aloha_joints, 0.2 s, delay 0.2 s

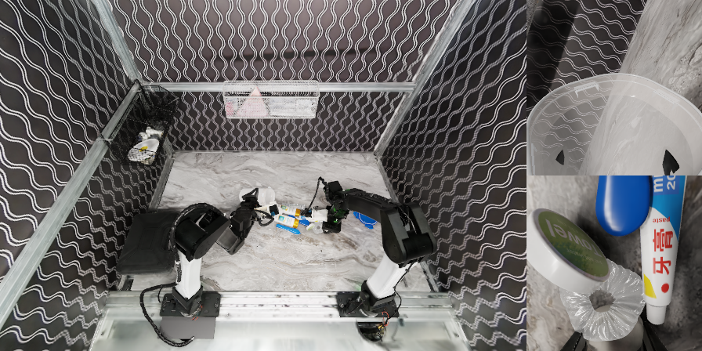R joints 14 101 59 -44 -5 -60, 292 -215 13, 3 9 -100, 96 -26 0, 40. L joints -36 111 31 72 -15 61, 388 72 97, 92 -36 -15, -29 -37 -88, 76. Camera -126 58 886, 63 0 -78, 0 -100 0
[-0.636, 1.943, 0.540, 1.248, -0.258, 1.057, 0.81, 0.253, 1.767, 1.023, -0.774, -0.079, -1.048, 0.43]

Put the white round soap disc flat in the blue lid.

[-0.636, 1.943, 0.540, 1.249, -0.258, 1.057, 0.37, 0.112, 1.678, 1.068, -0.976, -0.078, -1.231, 0.37]
